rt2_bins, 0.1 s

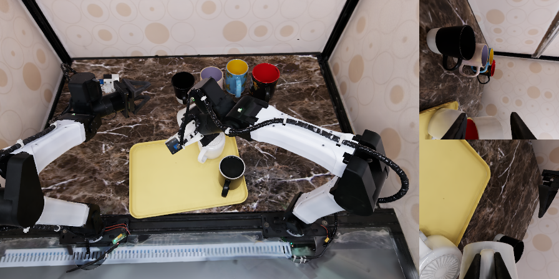R 235 17 201, 35 58 -73, 59 47 66, 15. L 373 142 207, 60 -75 -27, 18 -20 96, 46. Camera -167 -45 821, 51 -1 -86, -3 -100 -1

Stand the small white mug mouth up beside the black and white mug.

0 149 123 128 148 128 127 255 130 124 125 121 132 123 130
